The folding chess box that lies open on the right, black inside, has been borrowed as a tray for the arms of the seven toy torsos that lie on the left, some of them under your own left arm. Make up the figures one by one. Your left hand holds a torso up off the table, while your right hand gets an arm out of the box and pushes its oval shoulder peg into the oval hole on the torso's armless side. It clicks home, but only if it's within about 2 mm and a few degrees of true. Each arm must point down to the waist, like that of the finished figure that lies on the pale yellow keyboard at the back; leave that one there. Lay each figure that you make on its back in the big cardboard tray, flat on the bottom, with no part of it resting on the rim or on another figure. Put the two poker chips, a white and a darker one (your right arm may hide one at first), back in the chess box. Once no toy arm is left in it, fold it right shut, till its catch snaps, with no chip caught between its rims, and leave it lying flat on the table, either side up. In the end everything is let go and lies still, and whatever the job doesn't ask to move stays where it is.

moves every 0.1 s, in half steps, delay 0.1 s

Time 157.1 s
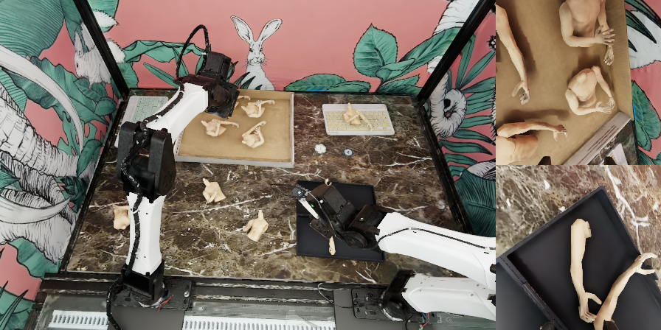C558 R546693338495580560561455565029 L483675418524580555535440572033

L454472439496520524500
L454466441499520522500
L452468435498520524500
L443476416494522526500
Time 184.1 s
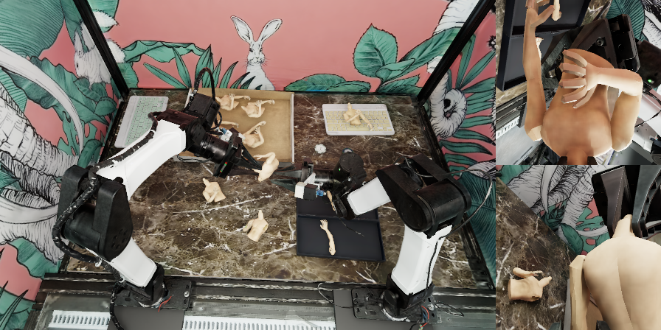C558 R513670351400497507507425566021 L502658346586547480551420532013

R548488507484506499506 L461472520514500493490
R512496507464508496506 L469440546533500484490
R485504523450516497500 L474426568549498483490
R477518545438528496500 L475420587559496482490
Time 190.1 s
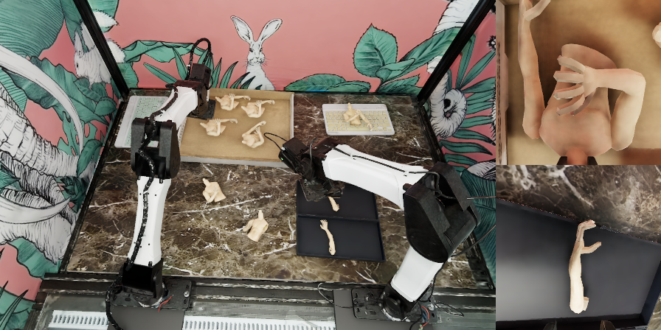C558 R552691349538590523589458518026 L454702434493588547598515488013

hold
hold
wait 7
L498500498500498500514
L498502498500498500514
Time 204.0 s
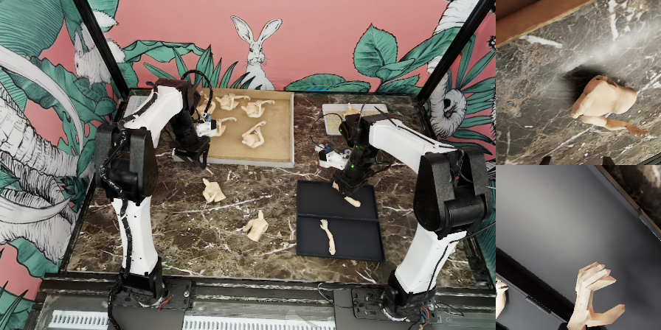C558 R565696348489597477579522557011 L460686368518595475584472454032

R490478495492482540490 L502500498513560483500
R488482497493482540490 L502500498513560483500
R490498497496486534490 L502500498511556485500
R488506497498488526490 L502500498511548487500
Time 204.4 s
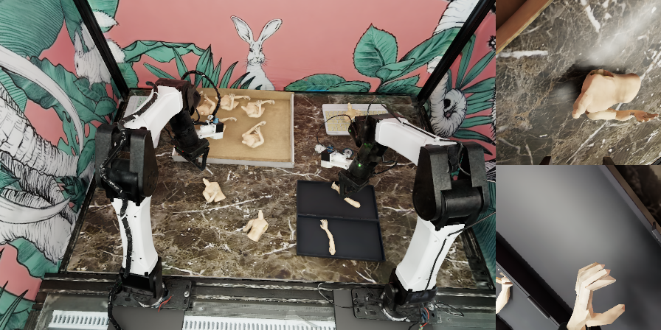C558 R565698348476593471571537560011 L460686368518595475566470432032

R488510497501490520490 L502500498509540489500
R490506495501492516490 L502500498507532490500
R494496498501494512490 L504498498509538489500
R496486500501496510490 L504498498509546485500
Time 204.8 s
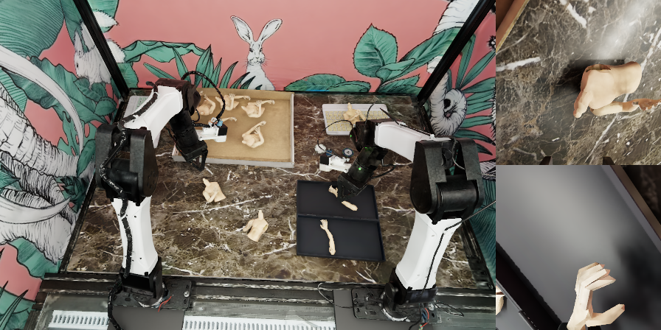C558 R564703348470590469566543561011 L459686368517595475551470419032

R494480498501496508490 L504498498511552483500
R494478496502498506490 L504498498511556483500
R496478496500498506490 L504498498511558483500
R496478496500498506490 L504498498513558481500
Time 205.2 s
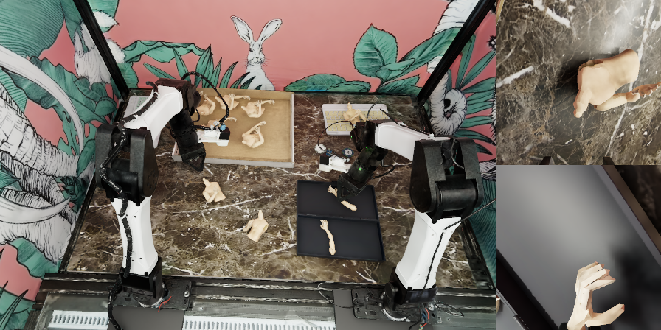C558 R564704348469590469565544562011 L459686368517595475529471409032

R496478494 L504498498513560481500
R498478496 L504498498513560481500
R498480498 L504498498513560481500
R500484502 L504498498513560481500
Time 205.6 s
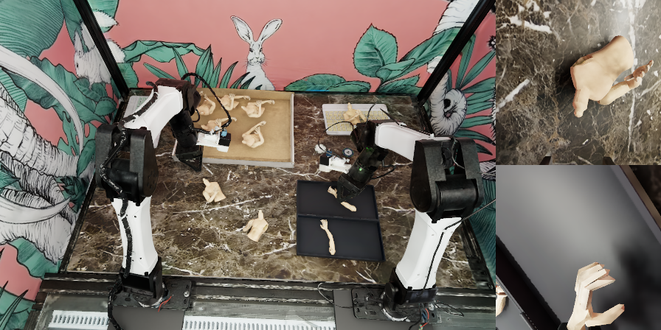C558 R564703347467589468564546562011 L459686368517595475501475403032

R500486506 L504498498511560481500
R500490506 L504498496511560481500
R500494504 L504498496511558481500
L504498496511558483500
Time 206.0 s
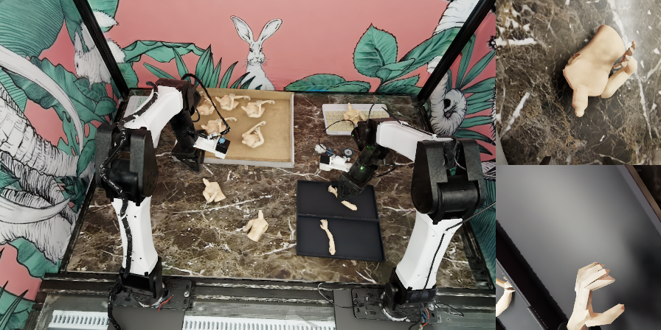C558 R564701347467589468563546562011 L459686368517595475472481406032

R500510500 L504498496509542487500
R500516500 L504498496507526490500
R500522500 L504498496502514492500
R502528500 L504498496502508494500
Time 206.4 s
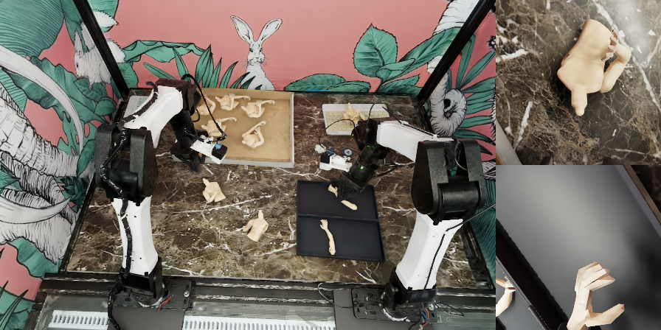C558 R564701348467589469563546563011 L459686368517595475454486413032

R500532500 L504498496500504494500
R500538498 L504498496
R500538496 L504498496
R500534494 L504498496
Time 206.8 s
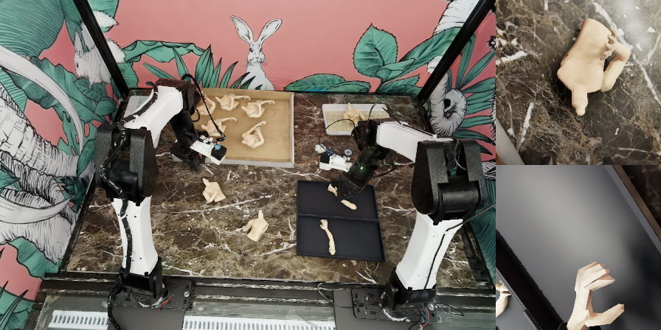C558 R564702348467589470563545563011 L459686368517595475451486414032

R500532494 L504498494
R500530494 L504498496
R500528494 L502496498
R501528492 L502494500
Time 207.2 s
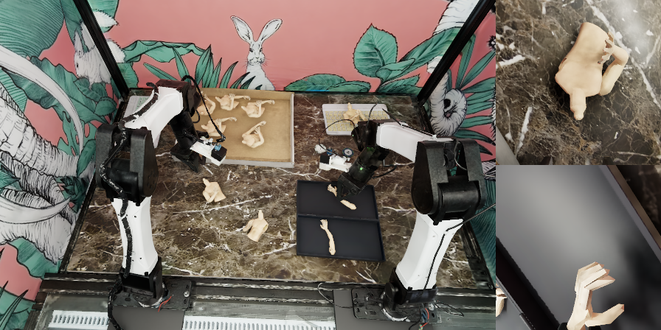C558 R564702349467590471563544564011 L460687368518595474451486414032

R501526492 L500494500
R500518496 L500494500
R500508500 L500494500
L500494500
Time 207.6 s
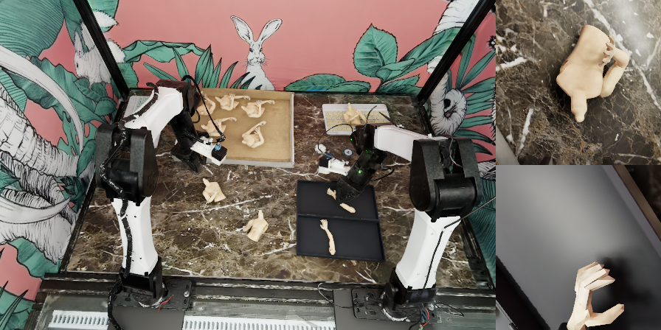C558 R564706347467589469563546563011 L460687368519595474451487414032

L500496500
hold
hold
hold
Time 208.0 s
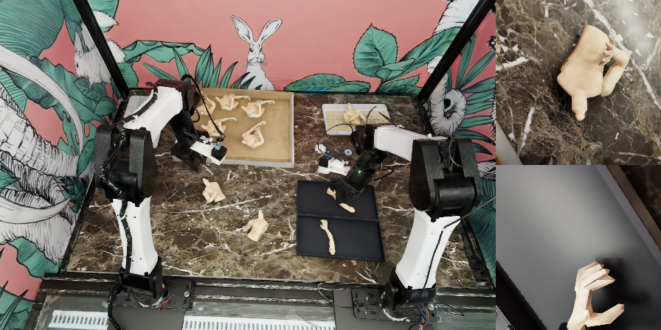C558 R564706348467589469563545563011 L460686368519595475451487414032

hold
R500500500500500500514
R500502500500500500514
R508480504500500500512
R513456511
R512430501498508498500
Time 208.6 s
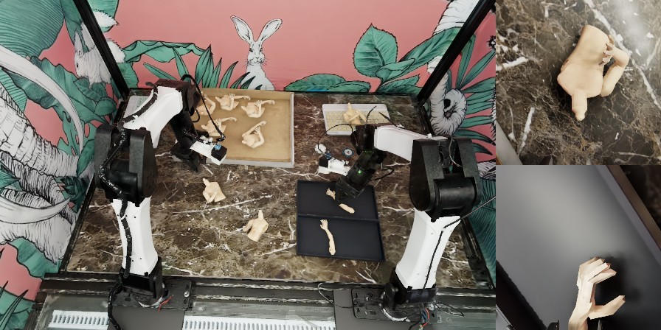C558 R564706348467589469563546562023 L460686368519595475451487414032

R507412488496516498500
R501422460488530495500
R495432448486540493500
R492454435482550493500
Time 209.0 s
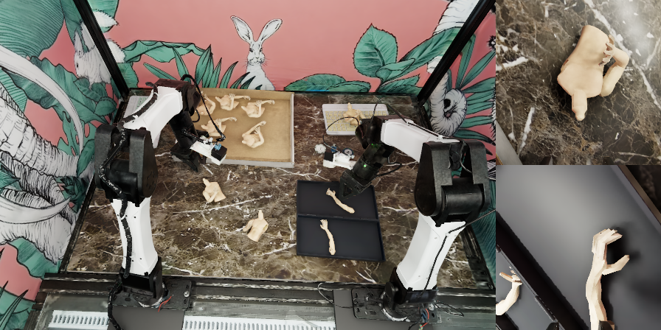C558 R565697347465589470569546556023 L460686368519595475451487414032

R490468429478554493500
R490476433478556493500
R490478443480556493500
R492482465488542495500
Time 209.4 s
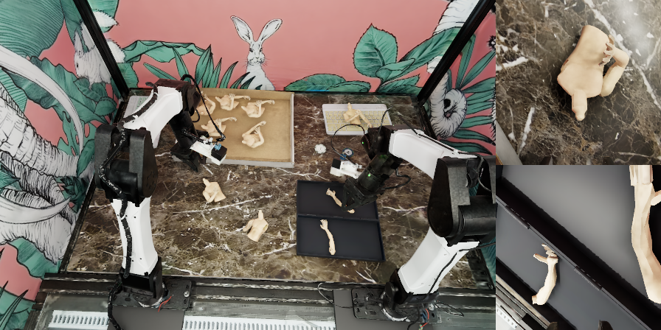C558 R564693335462587468581548533023 L460686368519595475451487414032

R492486475492538496500
R493490480494534496500
R494492476494532496500
R495490482496528496500
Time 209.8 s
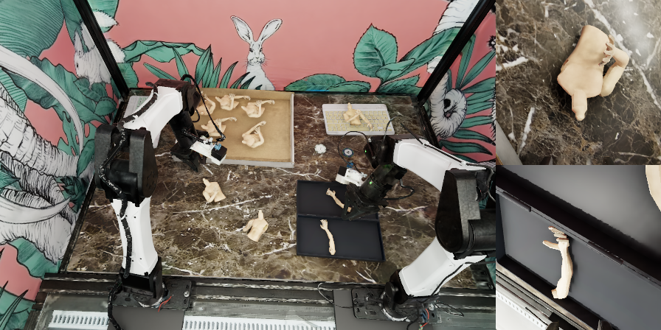C558 R563693328459585468587547514023 L460686368519595475451487414032

R497490488498524498500
R497492490500522498500
R497492490500520498500
R497492490500518498500
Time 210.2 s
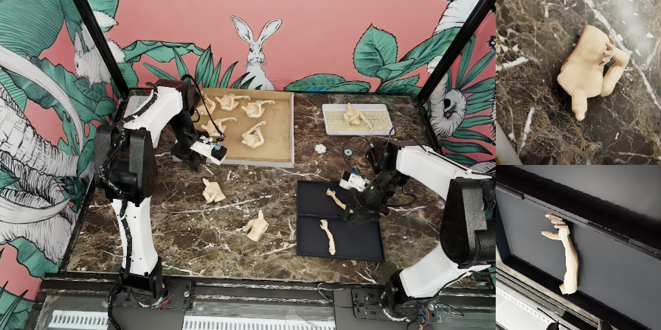C558 R562693324457585469589546502023 L460686368519595475451487414032

R497492492500518498500
R498494496502512498500
R498492502504508498500
R500492506506506500500
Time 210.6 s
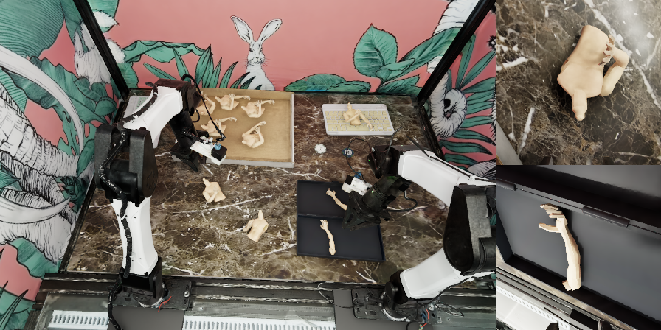C558 R562693322456584470589545495023 L460686368519595475451487414032

R499492508506504500500
R500492506506502500500
R500492506506502500500
R500494506506502500500
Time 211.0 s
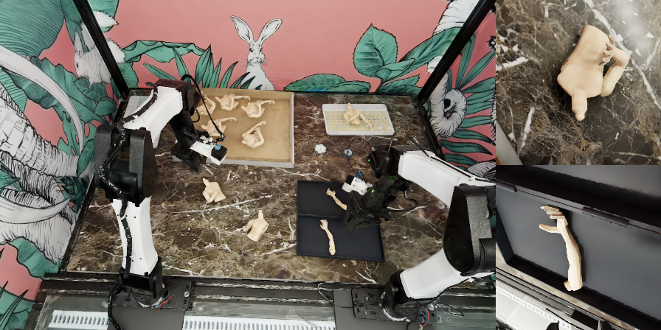C558 R562692322455584470589545494024 L460686368519595475451487414032

R500496504
hold
hold
hold
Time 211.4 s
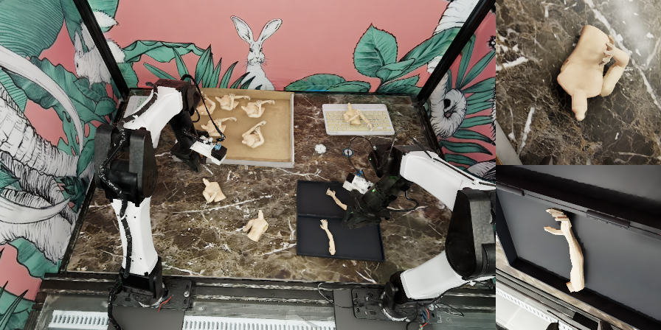C558 R562692323455585473589545494024 L460686368519595475451487414032

hold
R488518495 L504524494
R477536491 L509546491
R471548486 L511560487
R469548490 L516556495506500498500
R474542498 L518546503510500499500
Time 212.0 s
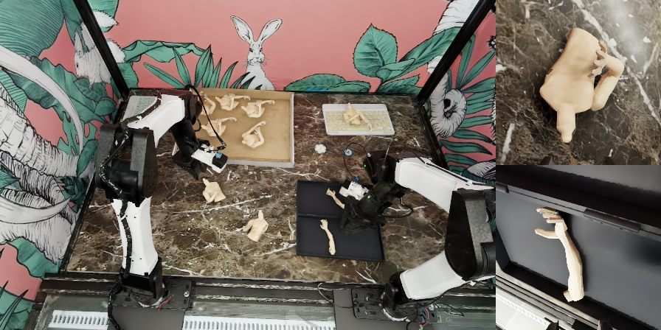C558 R559697320455585472589545493024 L460694364518594471451483414032

R478536503 L517534509510500499500
R480530503 L515524511510500497500
R484528501 L511520511510500497500
R486526499 L510520507508500499500
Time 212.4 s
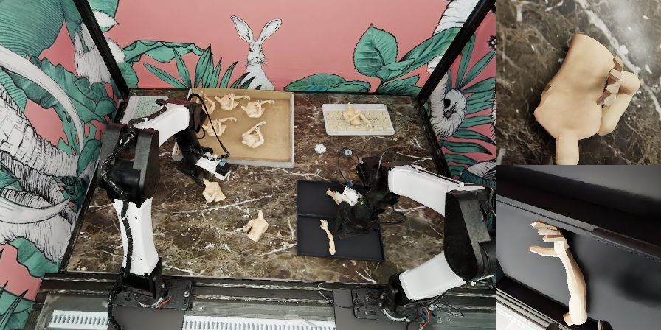C558 R556701319455585474589545494024 L462700363518594472451484414032

R488524499 L512516507506500498500
R488520497 L512510507506500498500
R488520497 L510506507
R488522495 L506504504
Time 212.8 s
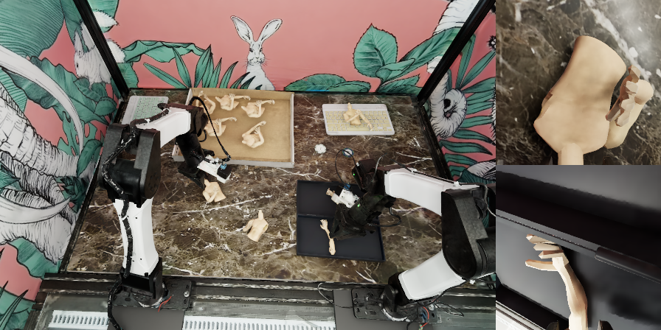C558 R555704319455585475589545494024 L462702362518595474451486414032

R490518495 L506500506
R492514496 L506500504
R494510498 L506498504
R496508496 L506498504
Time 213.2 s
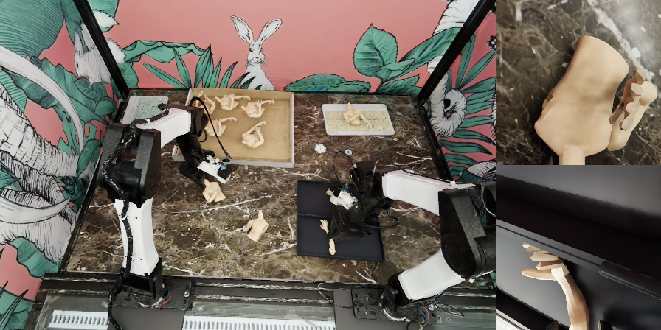C558 R554705319454585475589546494024 L462703363518595474451486414032

R496508496 L504498502
R496508496 L504498502
R496506496
R498504498
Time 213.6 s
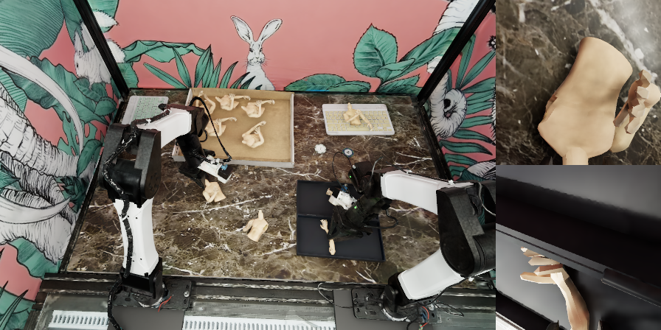C558 R554706319455585474589545494024 L463703363518595475451487414032

hold
hold
hold
R502504500500500500477 L500498500500500498468
R504508500500500500477 L500498500500500498468
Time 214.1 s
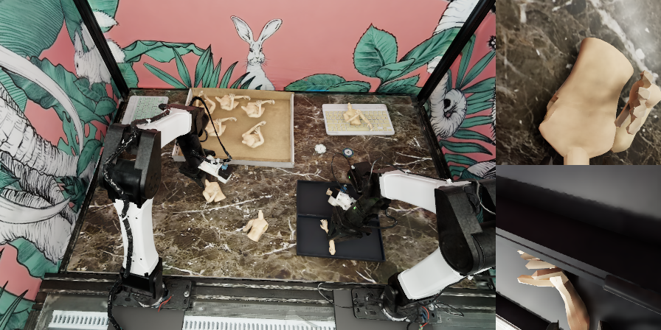C558 R553706319455585473589545494017 L463703363518595475451487414023

R504508500500500500491 L500500500500500500487
R504508500500500500491 L500500500500500500487
R506508498500500498491 L500500500500500500487
R506508498
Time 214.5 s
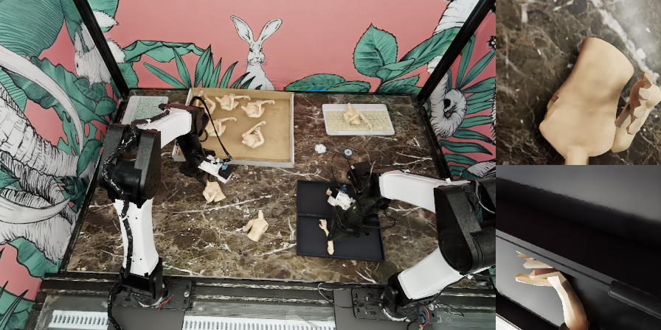C558 R553706319454585473588546493010 L463703363518595475451487414015

R506508498
R508508499
R506506498
R506506498
R506506498
R506506498
R506506498
R506506496
R506506498
R506506498
R506506496
R506486500 L502476500
R506466500 L506454500502498500490
R497438510508502502491 L530430496512488501490
R489410519513506509491 L555412493524478504490
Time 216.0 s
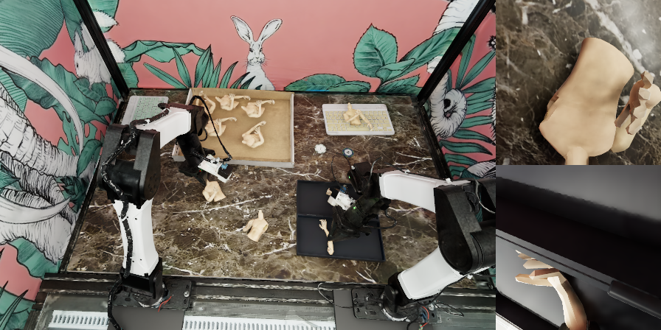C558 R553706318454584473588546493010 L463700363518595476452488413014

R476412537525510522491 L573418487530468502490
R467428544528512528491 L575438481530462500490
R470454530518512525491 L545474493520466501490
R465462540522510527491 L540482501520462497490
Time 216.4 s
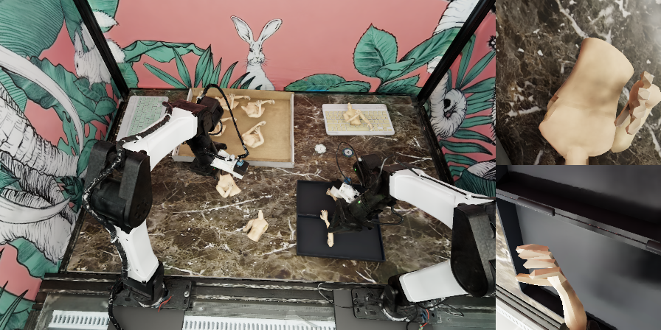C558 R551697322449584483586552496010 L475686359522597492460502409014

R459464552528510532491 L548478503527460492490
R465464548526508528491 L538480506524466494490
R460456560532506530491 L552464503527466486490
R456448567536504532491 L558458508527462480490
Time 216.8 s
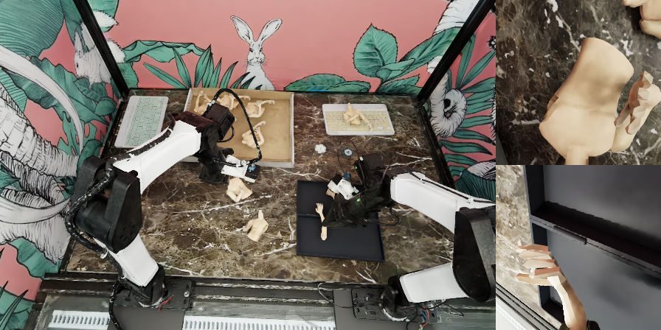C558 R548697327441580492580559498010 L482683354525597503473510404014

R460452556530504528491 L541472511523468483490
R456444559534502530491 L548462503523468477490
R452438565538500532491 L554456501524464471490
R443424573544498537491 L561450490522460465490
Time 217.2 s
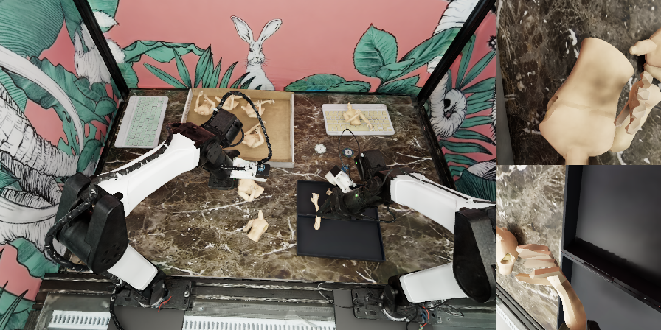C558 R544694334433575502575566503010 L489679350532593514487520403014

R437416574546494539491 L567438486523460457490
R437408570548492539491 L565436488519460453490
R438404568548490539491 L561434490517460449490
R438398564548490539491 L559434488511462447490
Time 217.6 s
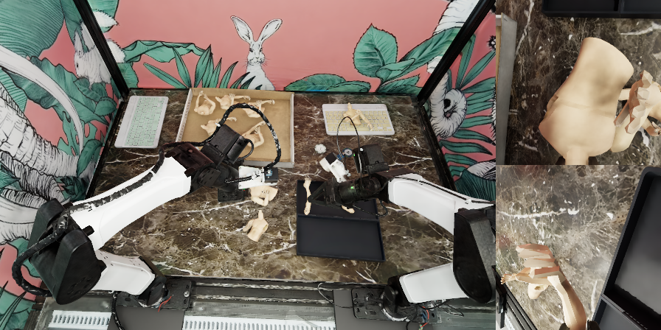C558 R537688342424564513565574516010 L497672342545586525504526404014

R436392560548488541491 L555430487509462444490
R436388554548484541491 L553428485506464442490
R439384548548482539491 L551426483504466440490
R439380540550480539491 L547424481500470440490
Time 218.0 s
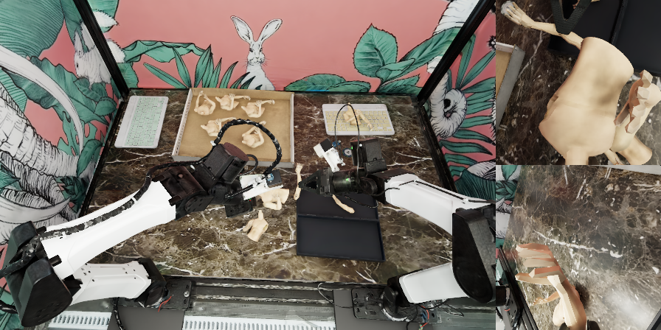C558 R530680349415550520553579531010 L502665333559574532522523405014

R440372536552480539491 L543422481496472438490
R442368528554478539491 L539420480494474437490
R444366523552476537491 L535418478492476435490
R449364513552474537491 L532418476488478437490
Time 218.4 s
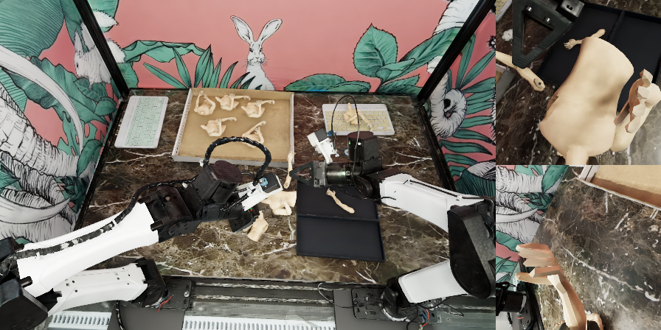C558 R523670353408534521540578548010 L506659324572560533534511407014

R451364507554474535491 L528416476486480435490
R454366495554472535491 L524416475484482437490
R457370487552472533491 L522418475482484437490
R461372478552470531492 L517418477478486436490
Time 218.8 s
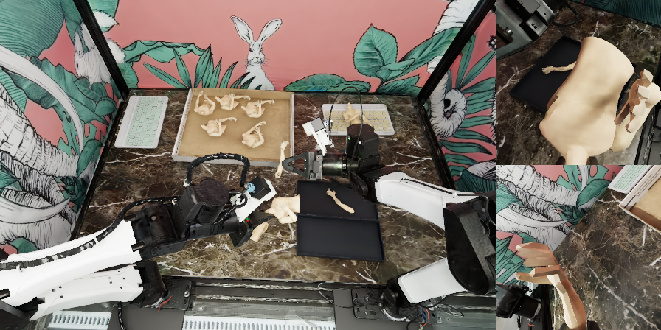C558 R517659354403518516524573564010 L508653315584545530538492408014

R464374470554470531492 L513420477476488436490
R468378460554470529492 L507424478474490438490
R471384450554470529492 L505426480474492438490
R480400437549474525492 L502448496477492444490
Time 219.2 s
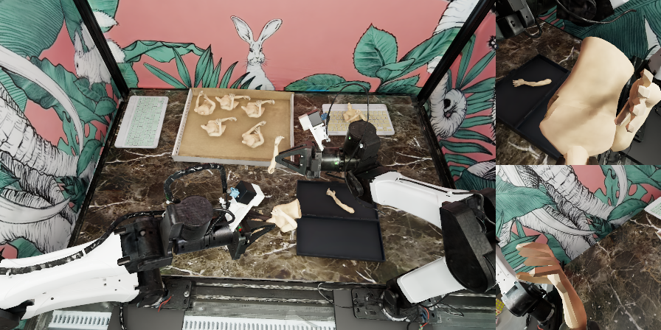C558 R512648350400504506507562578010 L508648308592530526535471411014

R488416429541478521492 L503466508483492453490
R497434428533484516492 L503476516487494459490
R502440442527488514492 L507466516494494466490
R503442450523492511492 L507452520500494470490
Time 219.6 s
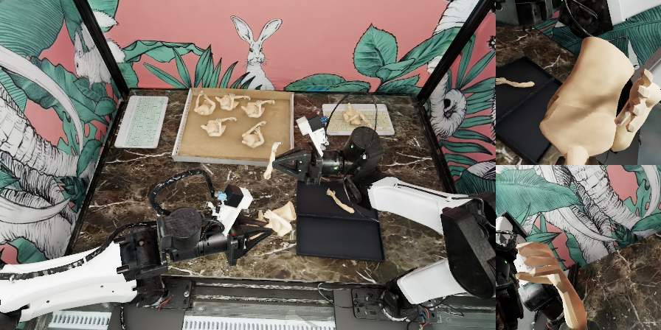C558 R510643342400497497496551586010 L507651307595521525532456416014

R503448456519494509491 L509444523504496474490
R505456456515496509492 L506446526505496476490
R505456460514496507492 L506452524507496478490
R504460466512498507492 L507454518507498480490
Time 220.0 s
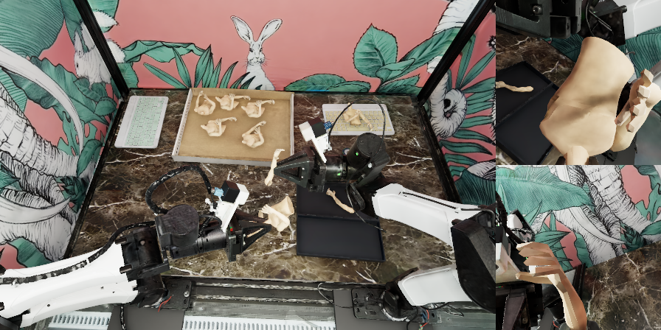C558 R510640336400495494493548588010 L506650309595517525530452417014

R502460474512498507492 L507458514507498482490
R502466476510498507492 L507462516507496484490
R501468478510500505492 L507462518507496484490
R504466474510500505492 L507464522507496484490
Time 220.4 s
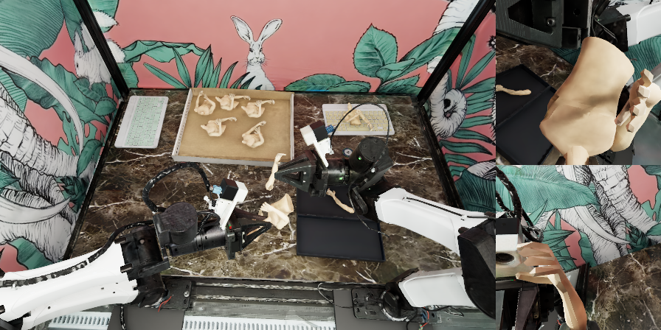C558 R510640333400495493491547588010 L506649309596515524529452417014

R503462478512500507492 L509464521507494484490
R503464486512502507492 L509462517507496484490
R501470492510502505492 L509462513509496485490
R500468494510502507492 L507462512509496485490
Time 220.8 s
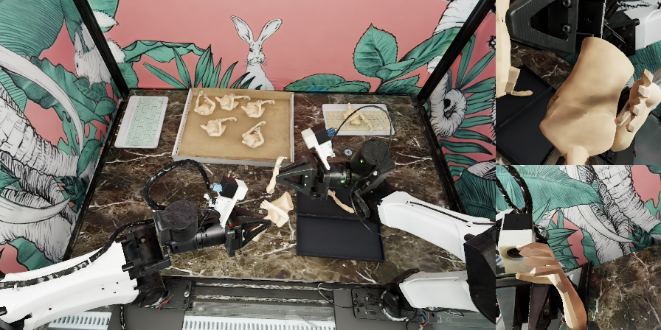C558 R510639331400495493491547588010 L506649310596515524529451417014

R501468492510502507492 L507462512509496485490
R501466492512502507492 L507464514509494485490
R501468492512500507492 L505466512507494486490
R500476496508500504492 L503470512507496488490
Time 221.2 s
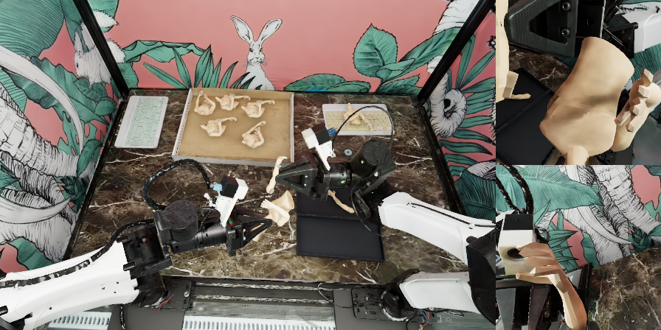C558 R510638330400494493491546589010 L507648311596513524528452417014

R500484500 L501474508507496490490
R500490502 L502480506504496492490
R500490502 L500488504
R500490502 L500494502
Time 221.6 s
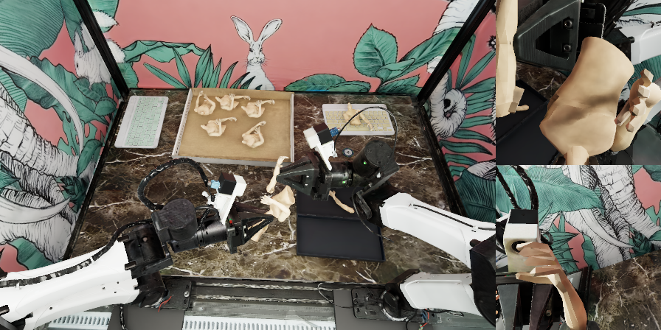C558 R511636330400493493491544589010 L507645312596508526527452416014

R500492502
R500494500
hold
hold
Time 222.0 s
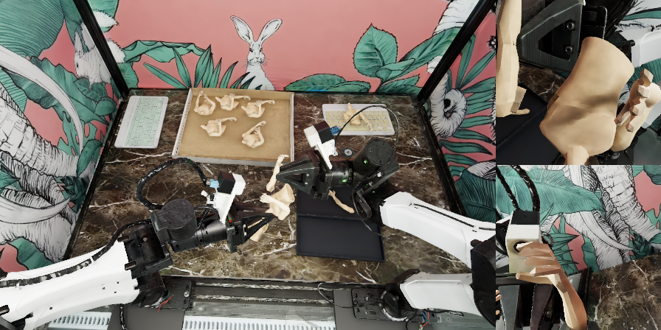C558 R510635330401492493490543590010 L507644312596507527527453416014

hold
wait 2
L502500502498496504490
L504498506498492508490
L501498512498494508490
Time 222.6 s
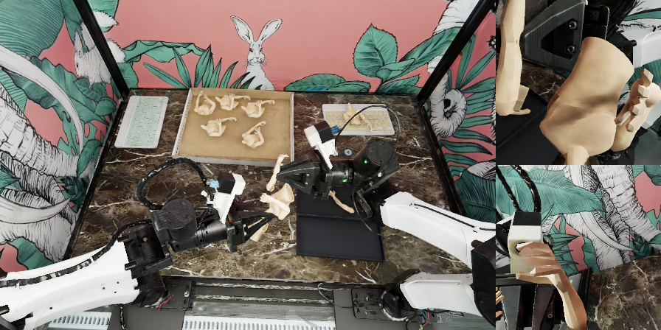C558 R510635330401492493490543590010 L507645312596508528528453417014

L497496518498494504490
L495496514
L495496512
L497498512
